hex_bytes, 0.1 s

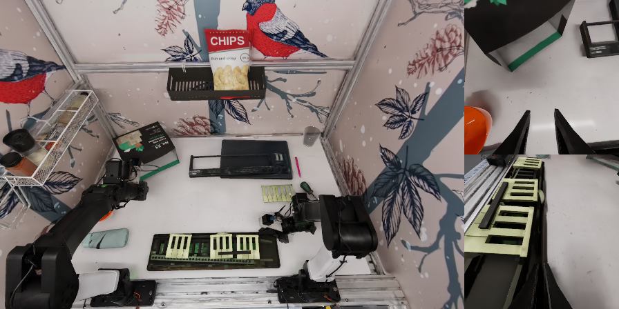R 116 854 329, -82 58 0, -2 -2 100, 7. L -354 745 456, 2 83 56, 100 1 -6, 32. Camera 874, 0 76 65, 100 0 0

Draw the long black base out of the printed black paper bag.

8008008007FD809807FFF7F88197EF7D57EC818A58
